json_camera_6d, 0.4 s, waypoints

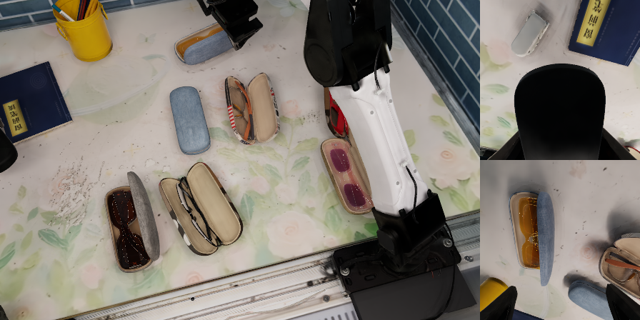R -33 -260 814, -12 34 93, 59 78 -20, 89. L -431 -44 687, 6 48 88, 72 -63 29, 63. Camera 694, -1 -51 -86
{"right": {"position": [-0.033, -0.260, 0.814], "rotation": [0.796, -0.530, 0.294, 0.594, 0.778, -0.205], "gripper": 0.089}, "left": {"position": [-0.431, -0.044, 0.687], "rotation": [-0.695, -0.611, 0.379, 0.717, -0.632, 0.294], "gripper": 0.063}}

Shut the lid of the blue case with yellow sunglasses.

{"right": {"position": [-0.026, -0.256, 0.837], "rotation": [0.837, -0.471, 0.279, 0.536, 0.809, -0.243], "gripper": 0.089}, "left": {"position": [-0.431, -0.044, 0.687], "rotation": [-0.695, -0.612, 0.379, 0.717, -0.632, 0.294], "gripper": 0.045}}
